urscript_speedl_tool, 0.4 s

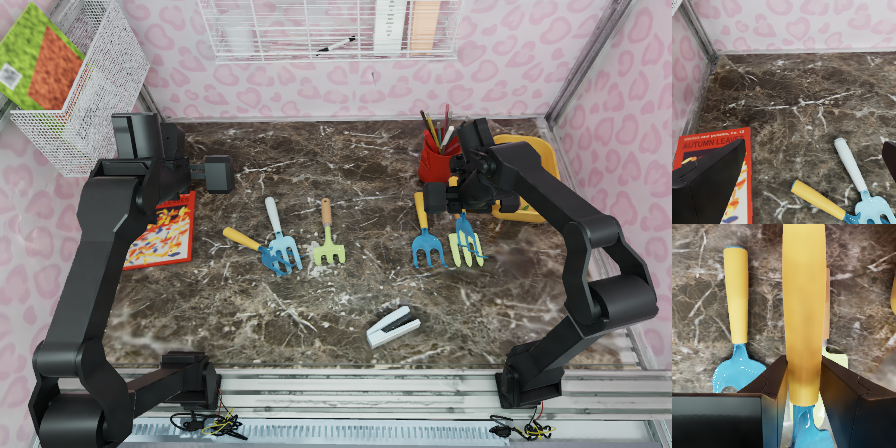R 256 707 462, -1 96 27, 100 1 0, 15. L -277 541 451, 0 65 76, 100 2 -1, 85. Camera 813, -2 86 52, 100 2 0

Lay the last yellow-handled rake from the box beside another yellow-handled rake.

speedl(in_tool([0.039, -0.241, 0.058, 0.00, 0.00, 0.01]), a=5) # right
rq_move(255) # right
speedl(in_tool([0.000, 0.000, 0.000, 0.00, 0.00, 0.00]), a=5) # left
rq_move(2) # left
